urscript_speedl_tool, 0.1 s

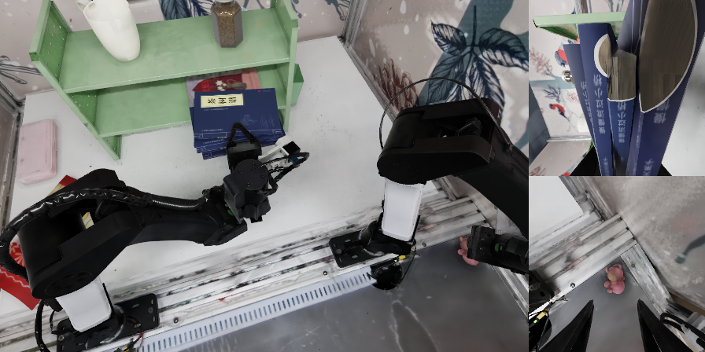R 474 613 178, 27 90 35, 93 -16 -32, 55. L -53 511 399, -20 2 98, -1 100 -2, 28. Camera 714, 0 87 49, 100 0 0

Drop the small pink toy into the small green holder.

speedl(in_tool([-0.007, 0.006, 0.057, 0.06, -0.01, -0.14]), a=5) # right
rq_move(104) # right
speedl(in_tool([-0.001, -0.003, 0.073, -0.01, 0.03, -0.02]), a=5) # left
rq_move(255) # left
